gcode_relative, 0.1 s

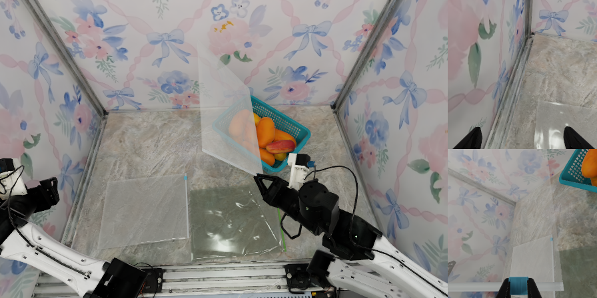R 205 -103 326, 75 59 -30, 14 -58 -80, 14. L 209 494 318, 82 21 -53, 25 -97 1, 75. Camera -85 -2 918, 55 -1 -84, -3 -100 -1

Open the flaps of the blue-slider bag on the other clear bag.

T1 G91 G1 X-0.7 Y-0.4 Z5.4 A3.9 B0.3 C-0.5 S0.0
T2 G91 G1 X0.0 Y0.0 Z0.0 A0.0 B0.0 C0.0 S74.7
